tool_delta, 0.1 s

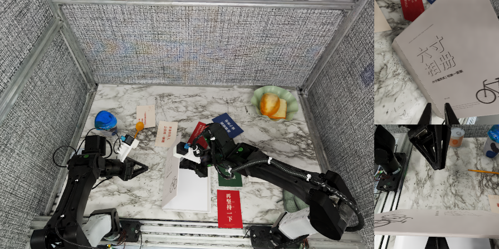R -21 745 325, -83 56 -1, 2 4 100, 0. L -159 774 330, 80 55 23, 58 -62 -53, 14. Camera 933, 0 83 56, 100 0 0

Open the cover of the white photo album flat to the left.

R508508495496500499500 L511512492496505504499
